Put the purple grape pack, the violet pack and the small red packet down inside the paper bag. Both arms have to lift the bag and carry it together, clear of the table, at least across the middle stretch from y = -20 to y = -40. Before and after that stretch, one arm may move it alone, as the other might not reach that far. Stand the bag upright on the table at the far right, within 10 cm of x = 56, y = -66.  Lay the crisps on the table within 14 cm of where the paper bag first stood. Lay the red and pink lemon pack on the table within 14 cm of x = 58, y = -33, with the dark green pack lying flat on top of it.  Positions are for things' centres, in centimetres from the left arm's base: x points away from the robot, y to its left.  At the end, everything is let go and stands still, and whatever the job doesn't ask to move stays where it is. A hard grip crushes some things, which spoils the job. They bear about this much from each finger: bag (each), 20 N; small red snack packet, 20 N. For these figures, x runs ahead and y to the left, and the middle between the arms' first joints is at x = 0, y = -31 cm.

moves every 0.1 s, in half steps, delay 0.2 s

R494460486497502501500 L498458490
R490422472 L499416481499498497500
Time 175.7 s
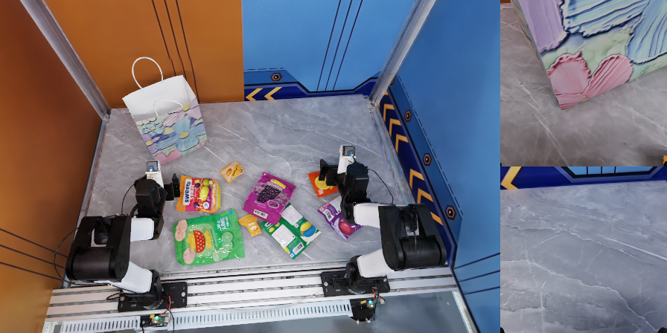C559 R573712388499541591600501501092 L421717378488543590599507510092

R465418463489508503500 L491388491496494491500
R446442462479512505500 L484388505492490485500
R437496457460518506500 L476424510479486480500
R446528448452524504500 L474456502468484476500
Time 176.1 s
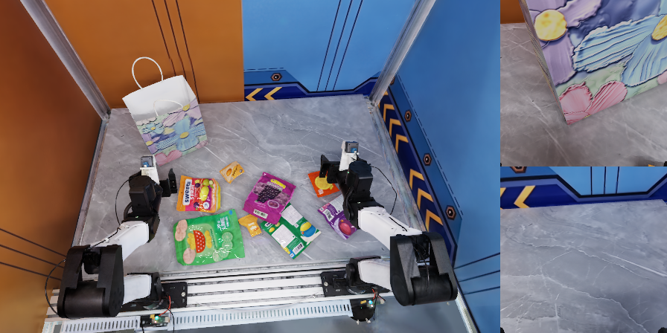C559 R567696385497537593600503503092 L420698378488537592599504512092

R454524446452530504500 L475456500467484473500
R454510446458532502500 L477440501472484471500
R456502447461534502500 L476432503477484472500
R456506447461534502500 L476436503475482471500
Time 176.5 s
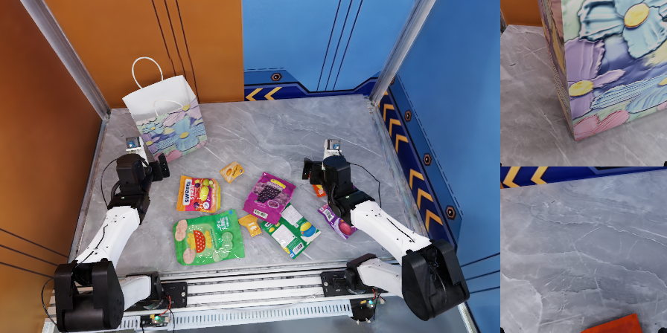C559 R553697378499555583600507497092 L416687381485549586598495519092

R460510444460534499500 L478444504473482470500
R459508442460534499500 L478450511473482474500
R457504441462534498500 L478452515473482479500
R459500442462532498500 L479454518474482481500
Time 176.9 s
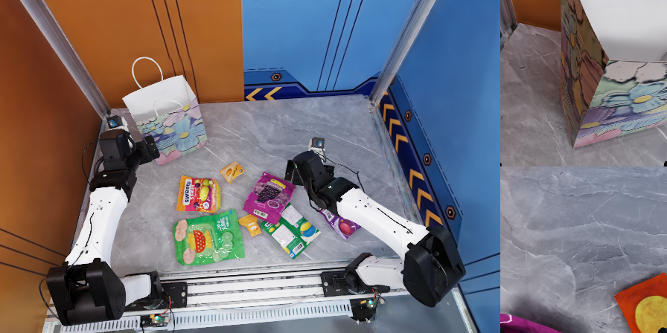C559 R540696372503569572599509487092 L412673385485556581595485528092

R460500440463532496500 L479462530473482490460
R460496440463532496500 L482466538474480497460
R461496438464530495500 L481474544475480505464
R459496437463528496500 L480478550475478514485
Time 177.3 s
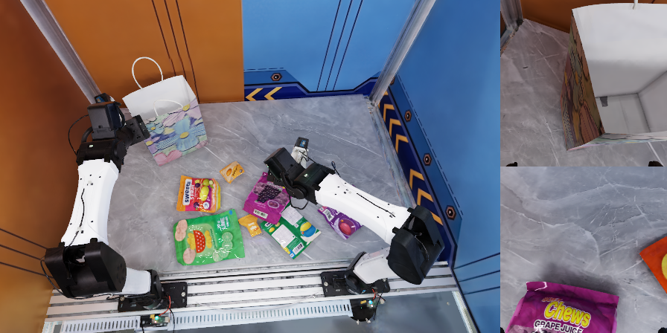C559 R527694366508580559596509475092 L409663392483564575591482536053

R458498434462526495500 L484480555474478518492
R456498433459526496500 L482478559475478521500
R461512438460524494500 L484492530480482516500
R471522444463522494500 L483508498483486511500
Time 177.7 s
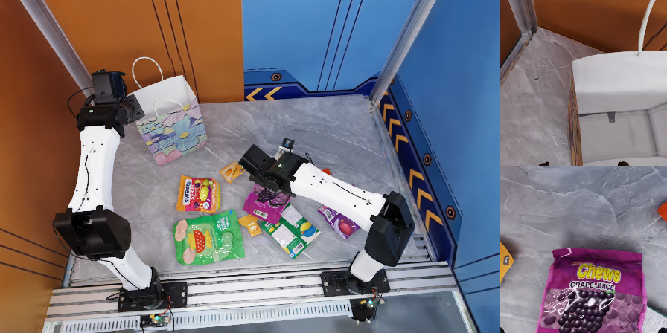C559 R514692360509588546593509464092 L407657406473568568589491545039

R492526452469516490500 L486514475486490506500
R509530466479512489500 L492502482491494504500
R519530478487508491500 L494498490496496503500
R523530487491504491500 L494494494
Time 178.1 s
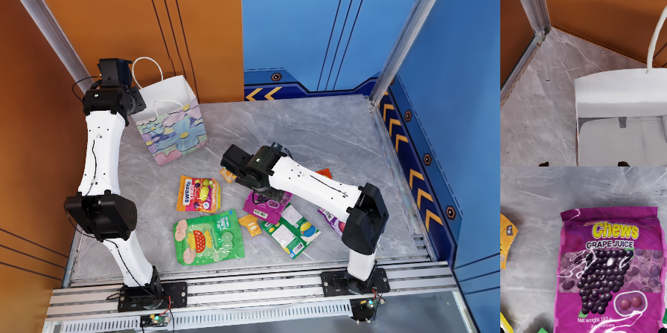C559 R508695356511594533590505456092 L406659406468572561587498548039

R523534492492502489500 L495496497
R518528496494502490500 L496496500
R514524499496502491500 L499496502
R518526501496502491500
